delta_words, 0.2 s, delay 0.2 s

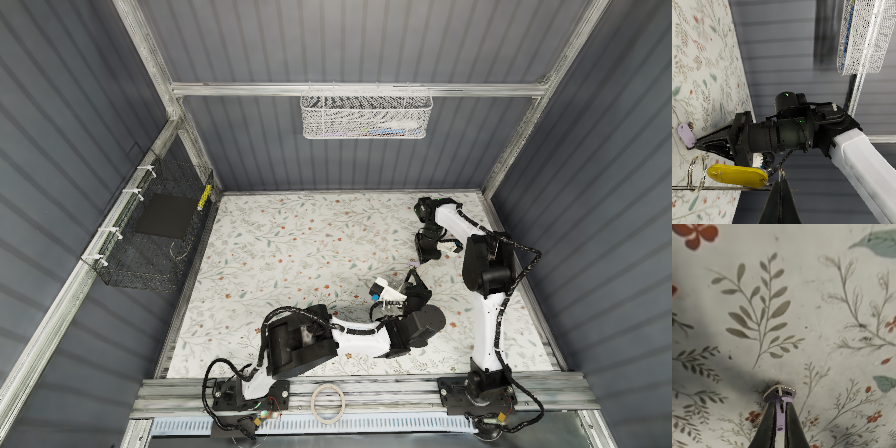R 305 874 507, 0 99 -16, 0 -16 -99, 7. L 213 712 372, 15 8 99, 8 -99 7, 2. Camera 900, 0 79 61, 100 0 0

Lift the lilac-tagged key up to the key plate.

R left 1 up 3 near 2 tipaway 4 close 1 L right 0 tipaway 0 close 2
